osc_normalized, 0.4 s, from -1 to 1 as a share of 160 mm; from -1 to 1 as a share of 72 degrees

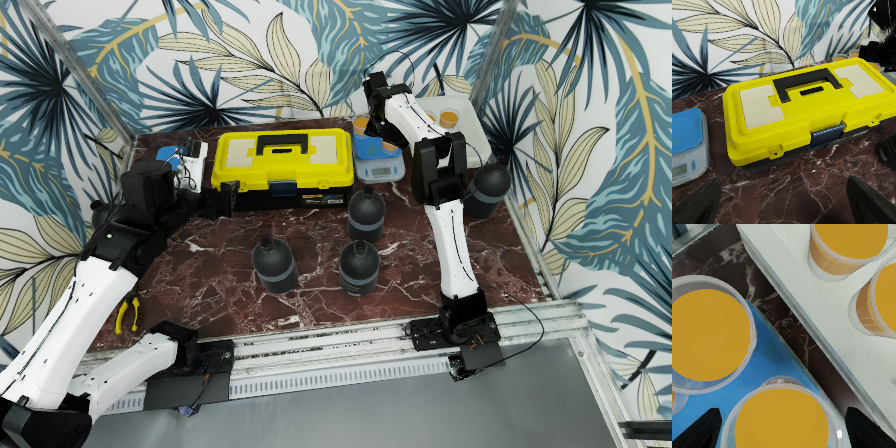R 554 -255 77, 36 -28 -89, -60 -80 1, 84. L 289 184 279, 82 -33 -47, -38 -93 0, 86. Camera -181 -28 852, 51 -4 -86, -10 -99 -2

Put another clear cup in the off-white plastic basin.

[-0.005, -0.003, -0.007, 0.000, 0.004, -0.001, -0.75, 0.000, 0.000, 0.000, 0.000, 0.000, 0.000, -0.92]
